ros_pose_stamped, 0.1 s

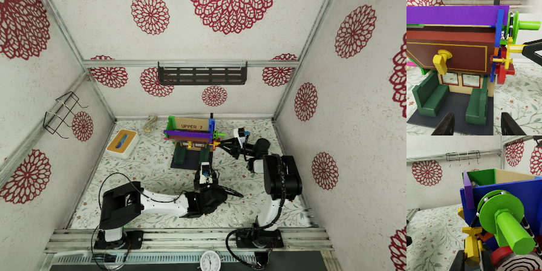R 363 -154 221, 23 97 5, 97 -22 -12, 13. L 254 -72 187, 100 4 -8, 4 -100 0, 45. Camera -130 -64 879, 64 0 -77, -1 -100 0
right_pose: {position: {x: 0.3633, y: -0.1540, z: 0.2210}, orientation: {x: -0.563, y: -0.394, z: -0.540, w: 0.486}}
right_gripper: {position: 0.0134}
left_pose: {position: {x: 0.2544, y: -0.0717, z: 0.1871}, orientation: {x: -0.735, y: -0.015, z: -0.678, w: 0.012}}
left_gripper: {position: 0.0449}

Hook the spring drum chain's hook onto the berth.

right_pose: {position: {x: 0.3717, y: -0.1541, z: 0.2162}, orientation: {x: -0.537, y: -0.429, z: -0.567, w: 0.454}}
right_gripper: {position: 0.0110}
left_pose: {position: {x: 0.2544, y: -0.0718, z: 0.1872}, orientation: {x: -0.735, y: -0.015, z: -0.678, w: 0.012}}
left_gripper: {position: 0.0450}
